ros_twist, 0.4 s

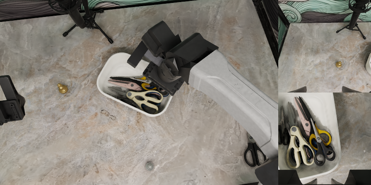R 363 -126 116, 26 7 -96, 72 -68 15, 29. L 336 302 215, 74 1 -67, 0 -100 -1, 74. Camera 139 6 735, 33 -5 -94, -14 -99 0

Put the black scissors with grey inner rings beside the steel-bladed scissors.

right_twist: {linear: {x: 0.046, y: 0.042, z: -0.008}, angular: {x: 0.01, y: 0.06, z: 0.28}}
right_gripper: {position: 0.029}
left_twist: {linear: {x: 0.000, y: 0.000, z: 0.000}, angular: {x: 0.00, y: 0.00, z: 0.00}}
left_gripper: {position: 0.074}
